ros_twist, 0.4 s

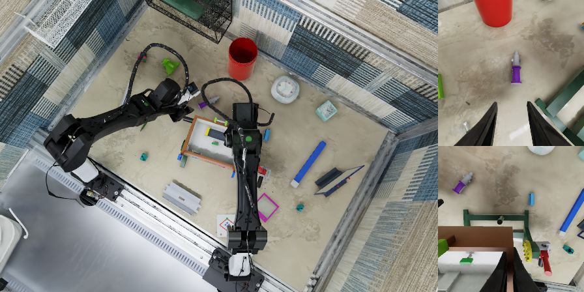R 379 -86 198, 21 4 -98, 25 -97 1, 9. L 410 162 74, 51 -28 -81, -45 -89 3, 46. Camera 163 -126 1189, 16 9 -98, 53 -85 0

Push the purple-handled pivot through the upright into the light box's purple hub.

right_twist: {linear: {x: 0.000, y: 0.000, z: 0.000}, angular: {x: 0.00, y: 0.00, z: 0.00}}
right_gripper: {position: 0.000}
left_twist: {linear: {x: -0.010, y: -0.015, z: -0.018}, angular: {x: 0.02, y: -0.01, z: -0.03}}
left_gripper: {position: 0.045}
